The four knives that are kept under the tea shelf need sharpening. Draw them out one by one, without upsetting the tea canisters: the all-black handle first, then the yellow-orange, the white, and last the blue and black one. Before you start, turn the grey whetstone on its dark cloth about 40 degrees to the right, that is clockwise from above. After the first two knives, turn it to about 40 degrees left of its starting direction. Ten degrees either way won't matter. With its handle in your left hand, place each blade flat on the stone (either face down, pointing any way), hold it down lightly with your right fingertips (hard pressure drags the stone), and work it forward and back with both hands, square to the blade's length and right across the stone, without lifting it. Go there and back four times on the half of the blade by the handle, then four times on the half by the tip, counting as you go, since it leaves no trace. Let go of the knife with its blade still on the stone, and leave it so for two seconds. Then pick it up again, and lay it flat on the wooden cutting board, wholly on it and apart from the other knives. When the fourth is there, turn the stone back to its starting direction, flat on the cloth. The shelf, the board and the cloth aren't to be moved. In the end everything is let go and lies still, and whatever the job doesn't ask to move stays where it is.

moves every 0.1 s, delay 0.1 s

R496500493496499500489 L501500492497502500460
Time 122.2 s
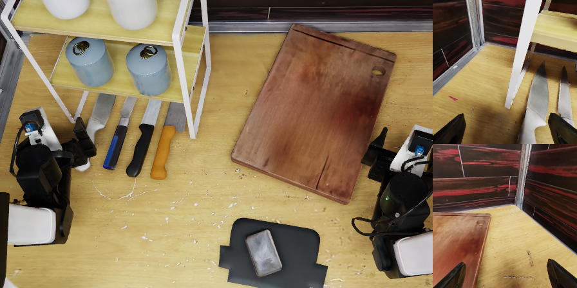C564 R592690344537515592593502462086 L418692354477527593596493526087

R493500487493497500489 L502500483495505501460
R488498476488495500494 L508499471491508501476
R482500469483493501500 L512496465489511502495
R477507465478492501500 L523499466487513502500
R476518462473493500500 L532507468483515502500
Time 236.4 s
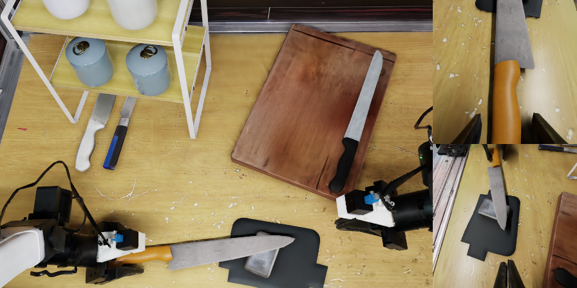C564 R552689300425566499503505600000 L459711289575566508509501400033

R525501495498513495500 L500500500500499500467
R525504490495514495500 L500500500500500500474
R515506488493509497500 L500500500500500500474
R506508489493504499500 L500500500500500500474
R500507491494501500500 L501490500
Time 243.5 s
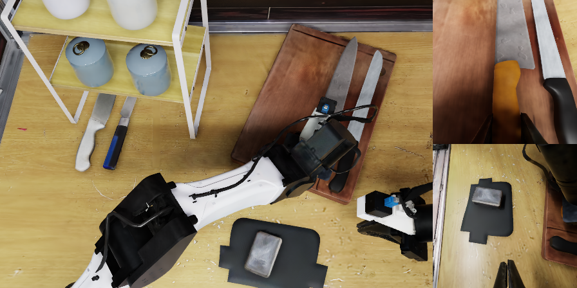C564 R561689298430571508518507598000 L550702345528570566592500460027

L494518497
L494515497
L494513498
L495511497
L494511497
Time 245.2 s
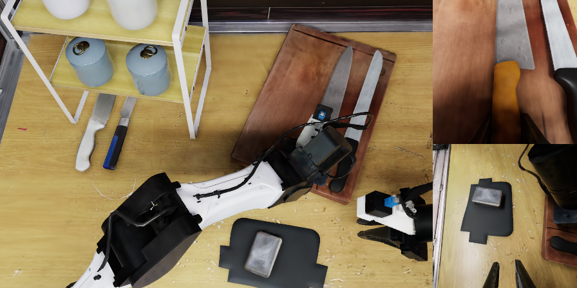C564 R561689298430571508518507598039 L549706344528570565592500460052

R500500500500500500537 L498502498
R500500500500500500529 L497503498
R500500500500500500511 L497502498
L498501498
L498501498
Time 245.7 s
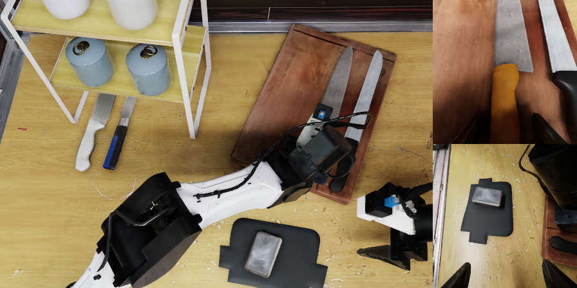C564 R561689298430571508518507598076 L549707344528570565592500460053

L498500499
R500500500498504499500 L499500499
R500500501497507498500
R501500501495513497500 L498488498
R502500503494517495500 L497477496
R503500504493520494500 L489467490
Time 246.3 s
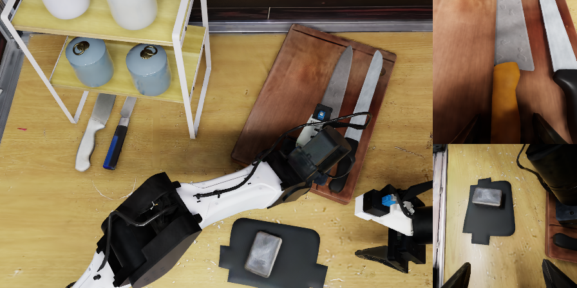C564 R560689297432573510527512596076 L548707343527572564592501460053

R503500506492521494500 L483457485
R504500507493519495500 L483456485
R500501507494519495500 L477465485
R495501506494518495500 L471478486502499499500
R492500506495519495500 L463488484
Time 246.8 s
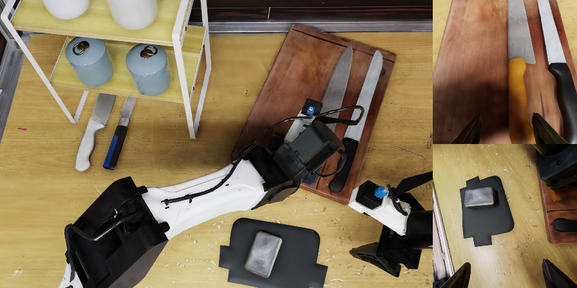C564 R560689295439578514544519588076 L540695338526572564592502460053

R496498509497516496500 L477489493
R494500510497517496500 L477485499504498496500
R489501510497517496500 L475484501504498495500
R483501509497518496500 L465487498504498496500
R490498511499516497500 L478486501504499496500
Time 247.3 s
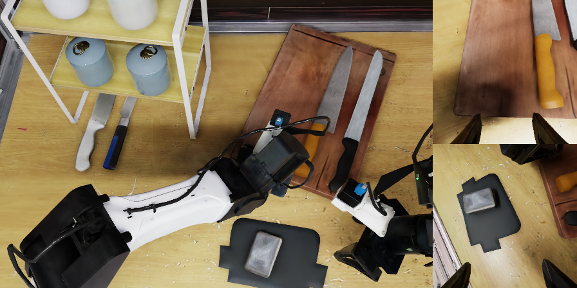C564 R554691292446583513558525578076 L522696333522575563593504464053

R489499514500518497500 L480485503505499496500
R486501513499520497500 L477488503505499496500
R479501511499520497500 L466492500504499497500
R487499514501517498500 L476490503504499497500
R487499516502519498500 L479488505504499496500
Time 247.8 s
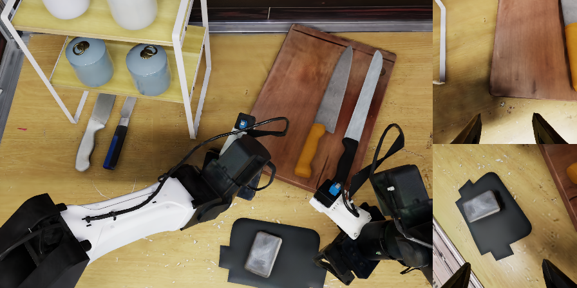C564 R547693290454588513570527566076 L508696332519574564595504468053

R484501516501520498500 L477489504504500496500
R478502513500520497500 L466493502503499497500
R484500515501517499500 L476492504504500498500
R484498517502519499500 L479491505504500497500
R480497518503519500500 L477493505504501497500
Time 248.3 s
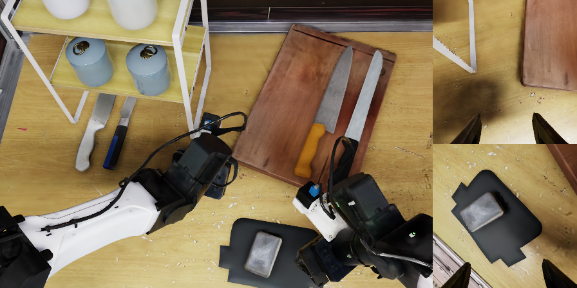C564 R542696288463592513581525554076 L496695333517574565596503471053

R473497516502519500500 L466495504504500498500
R478492519504516502500 L476493505504500498500
R477491520504518502500 L479492506505501498500
R475492519504519502500 L477493506504501497500
R469496515502519501500 L466496506504500498500
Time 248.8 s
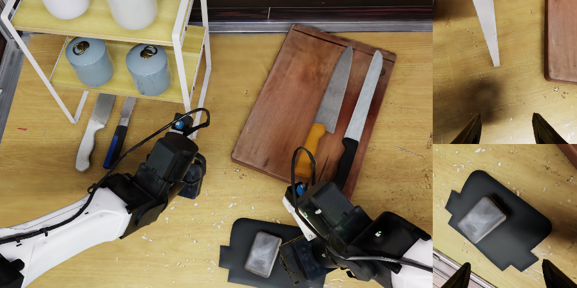C564 R535699286472595512590522537076 L482696333516574566596503473053

R476494516504516502500 L476494507504500498500
R477494517504517502500 L479493507504501498500
R476494516503518502500 L477494507504502498500
R471497514502518501500 L466496506504501499500
R477496514503515502500 L477495506504501499500
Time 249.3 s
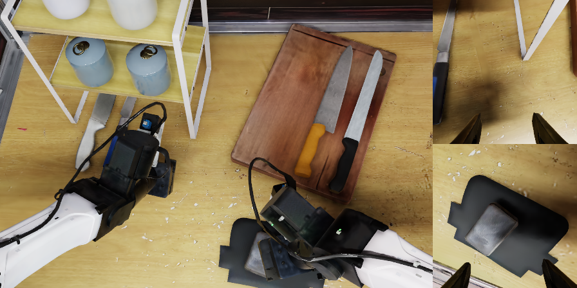C564 R528702286479597511596518521076 L466697334513574566598502479053

R481495513502516502500 L480495506505502499500
R482495513502517501500 L477495508505503499500
R480496512500518500500 L466497508504501499500
R484496511501514500500 L476495508504502499500
R491495511501514500500 L479494508505503499500
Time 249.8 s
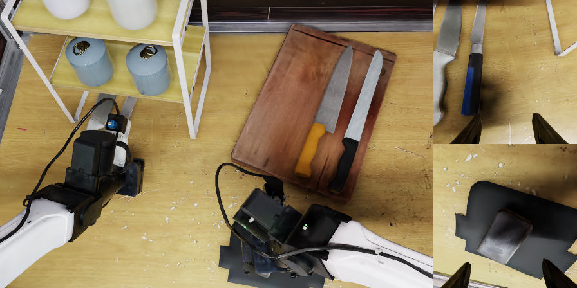C564 R522703286484598509599516504076 L452698335509574566599502484053

R495493511500515499500 L477495508505503499500
R495493511499517498500 L466497508505502500500
R495494511500513499500 L477495508505502500500
R496495510500513498500 L481495508505504500500
R497495509499513498500 L483495509505504500500
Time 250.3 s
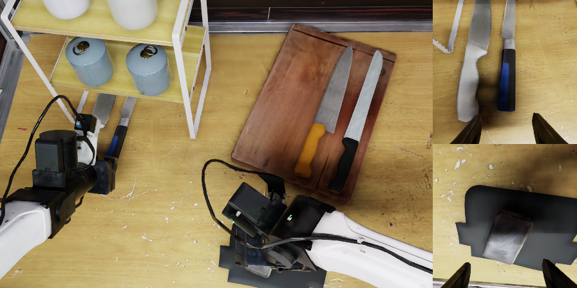C564 R521702286488599506599512489076 L440700336508574567599502485053

R496495510499514498500 L478496509505503500500
R496495509500513498500 L480497508504503500500
R497496508500510499500 L490499507503504500500
R497496509500510499500 L494500507503504500500
R497496509500509500500 L495501507503504500500
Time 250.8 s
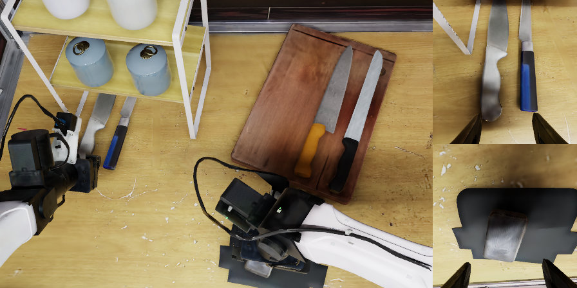C564 R521702286493600503597508477076 L432699337507573568599502487053

R496496509500509500500 L493500507503503500500
R496496508501508500500 L493500507503503500500
R496496509501508500500 L494500507502503500500
R496496509501507500500 L495501507502503500500
R495496509500507500500 L495500508503502500500
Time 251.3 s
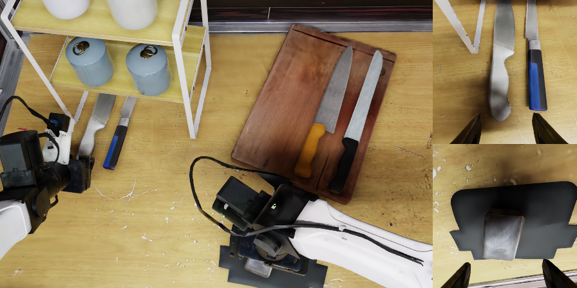C564 R520702285496600501595504470076 L428700337508573568599502487053

R495496509501506501500 L497499509503502500500
R496497509499509500500 L499497509503502500500
R497497508498511499500 L500497508503503500500
R496497509499510499500 L501497508503503500500
R497497508501507500500 L501497508503502500500
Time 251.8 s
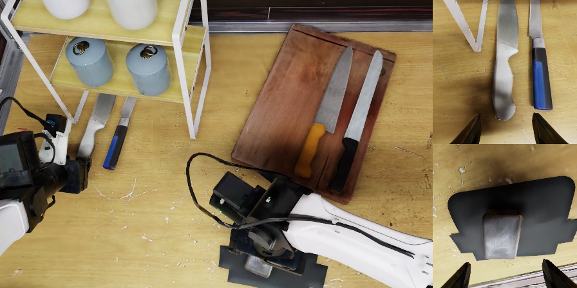C564 R520701286498600497592501462076 L426700337508573568599502487053

R498497507502504501500 L502497509503502500500
R497497507502503501500 L502497508503502500500
R497497508502503501500 L501497508503502500500
R497497508502502501500 L501495507503502500500
R497497507 L501495506
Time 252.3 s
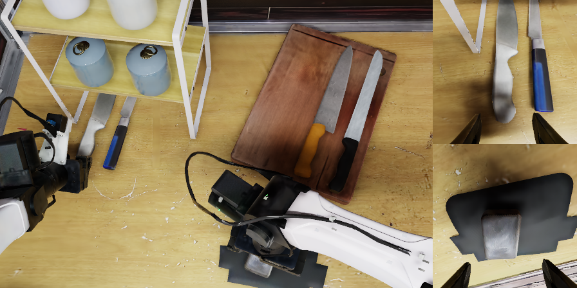C564 R519701286498600497591501459076 L427701338509572569599502485053

R498498506 L500495504
R499500504 L499497503
R499500503
hold
hold
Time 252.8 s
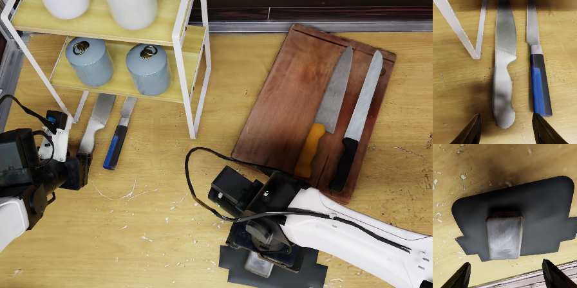C564 R519701287497600497591502458076 L427699339510571570599502484053

hold
hold
hold
R500510501
R500518501
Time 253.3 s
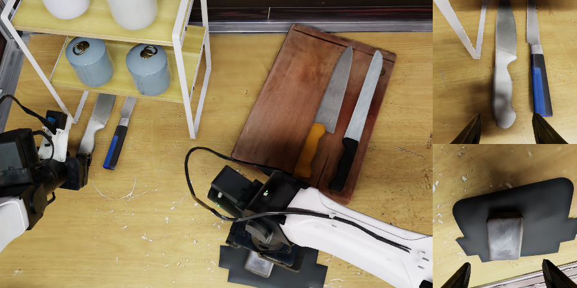C564 R519701287497600498591502458076 L427700339510571570599502485053

R500524501
R502521499
R502518500
R501515500
R502516499
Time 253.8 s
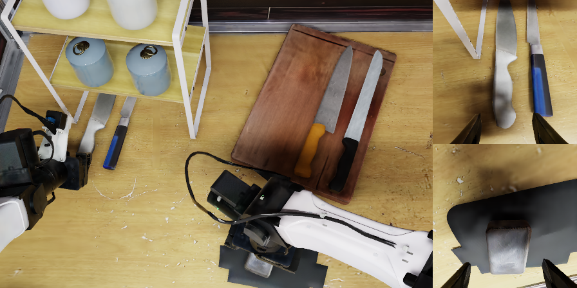C564 R518706288497600499591502458076 L427700339510571570599502485053

R503516499
R503515498
R503514498
R503514498
R504513498
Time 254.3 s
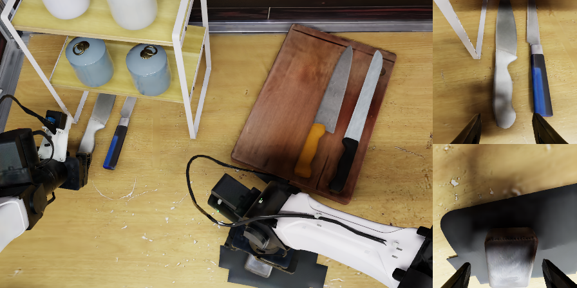C564 R518710288496600499591503458076 L427700340510571570599502485053

R504510498
R504507497
R504505497
R505505497
R505505497
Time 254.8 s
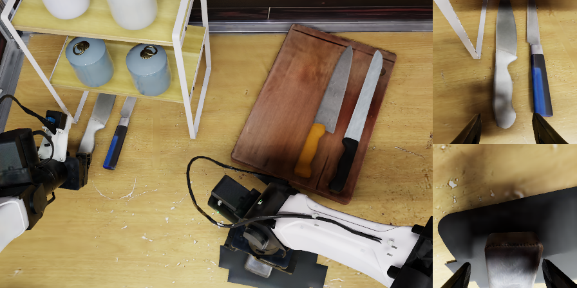C564 R518712288496600499591503458076 L427700340510571570599502485053

R504504497
R502503498
hold
hold
hold
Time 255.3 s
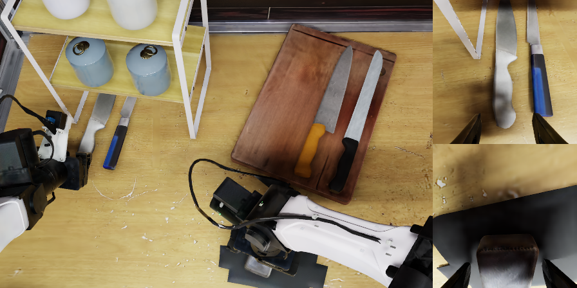C564 R519713288497600499591502458076 L427700339510571570599502485053

hold
R500500499500500500460
R500500499500500500460
R500500500500500500460
R501500500500500500460
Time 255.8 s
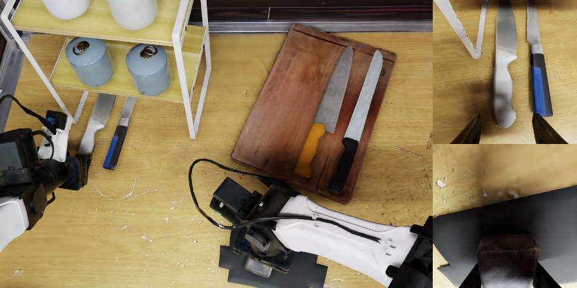C564 R519713288497600499591502458050 L427700339510571570599502485053

R501500500500500500460
R501500499500500500460
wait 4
R501496499
R500493499
R500491499
R501489500
R501489500500493500490
R501489500500486500490
R500489500500475500490
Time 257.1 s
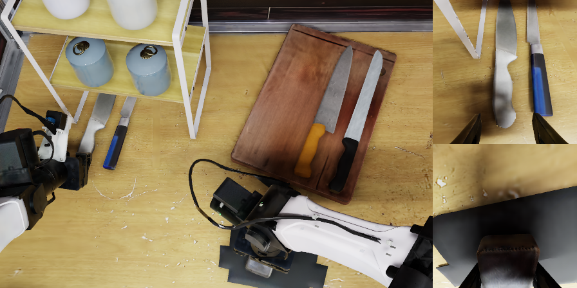C564 R519713288497600498592502460050 L427700339510571570599502485053

R499490500500467500490
R498490500500460501490
R496490501501456501490
R496490501500453502490
R495490501500451502490
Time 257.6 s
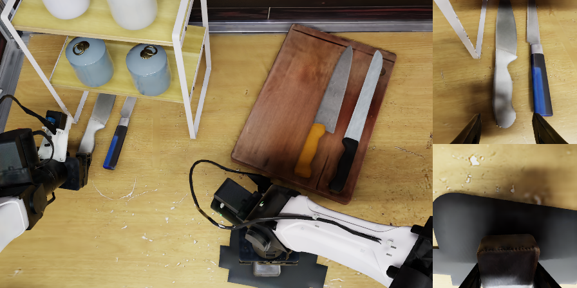C564 R522713287500600497600500500050 L427700339510571570599502485053

R495490501500451502490
R495490501500450502490
R495490501500452502490
R494490502500453502490
R494490502500459502490
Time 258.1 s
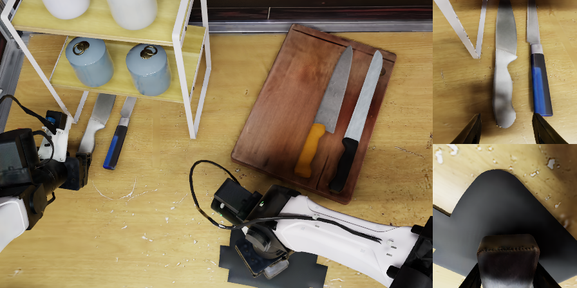C564 R525713289502600496581501559050 L427700339510571570599502485053

R494490502501464503490
R494493502501476503490
R493496502501485503490
R493499502501492503490
R494500502501495503490
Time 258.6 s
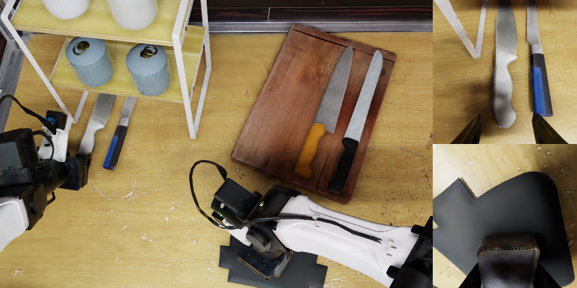C564 R525713290503600496561502579050 L427700339510571570599502485053

R495500502501497502490
R496500501
R496500501
R496500501
R496500501
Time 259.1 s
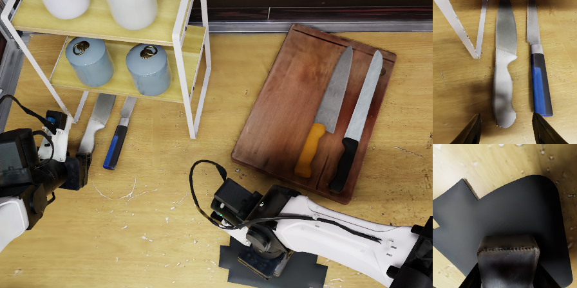C564 R525713290502600496559502580050 L427700339510571570599502485053

R497500501
R497500500
R497500500
R498500500
hold
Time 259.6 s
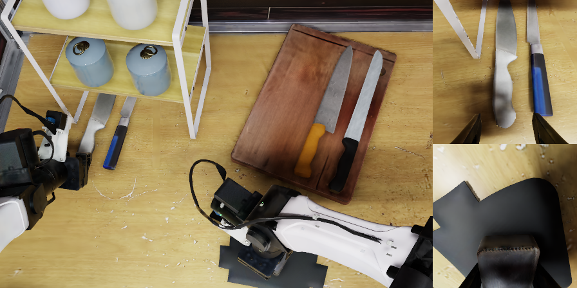C564 R525713291502600497559502581050 L427700339510571570599502485053

hold
hold
hold
R499500499500500500527 L502507513
R499500499500500500527 L503514526
R499500499500500500524 L503514530
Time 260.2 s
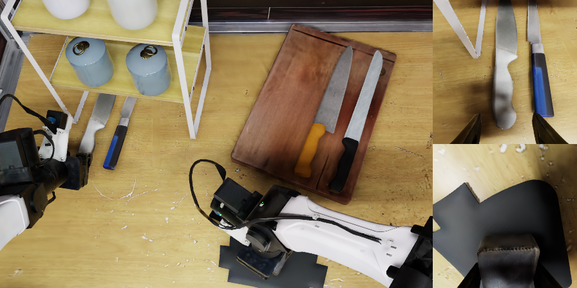C564 R525713291501600497559502581063 L427701341510572569599501485053

L504517529503500501500
L504520527505499501500
L504520523505499501500
R500491501 L503510517505499501500
R501482501 L503499511504499500500
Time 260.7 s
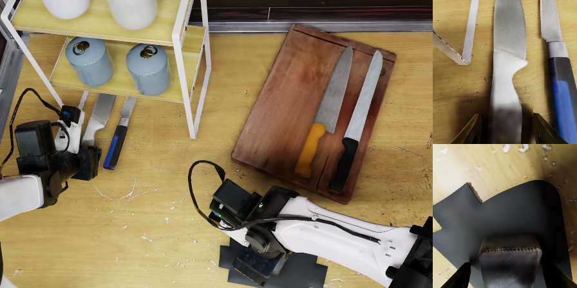C564 R524713291502600497558502581076 L427712349509573568599502485053

R501468502 L503499504
R502456502 L503499503
R503457501 L503499503
R508458501501499504500 L503499503
R512464500500497505500 L503499503
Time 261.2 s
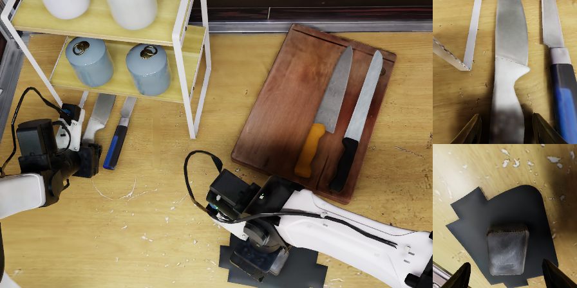C564 R523703291500600498558502581076 L427712350509572569599502485053

R513467499500495506500 L502499502
R510470501500495507500
R506475500500495506500
R505479500500494507500
R504481500500494507500
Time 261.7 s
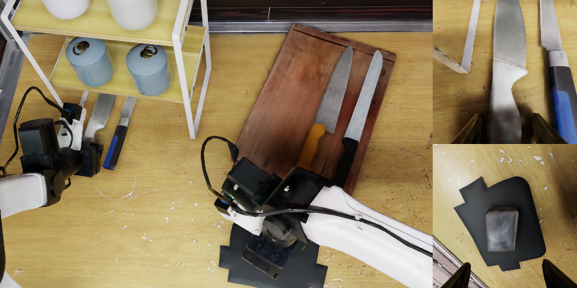C564 R527696292496600498555504584076 L428712351509571569599502486053

R505481501500494508500
R506482500500494508500
R506484499500494508500
R507486498500495507500
R505490496500496505500
